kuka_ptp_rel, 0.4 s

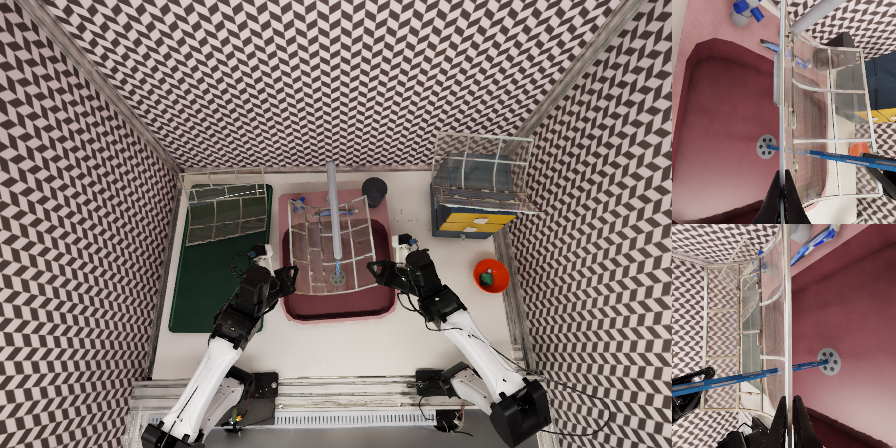R joints 27 75 52 -14 -25 53, 311 -70 199, 45 70 -56, -1 -62 -79, 2. L joints -24 63 51 -27 10 -49, 300 141 218, 63 -48 -62, 9 -74 67, 0. Camera 89 27 1150, 35 0 -94, -1 -100 0

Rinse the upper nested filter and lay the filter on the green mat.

R: PTP_REL {A1 5.23, A2 -10.89, A3 -6.47, A4 -3.41, A5 4.63, A6 3.16}
R: GRIP(0.0)
L: PTP_REL {A1 -8.63, A2 -9.81, A3 -3.95, A4 -5.39, A5 -7.29, A6 -5.40}
L: GRIP(0.0)
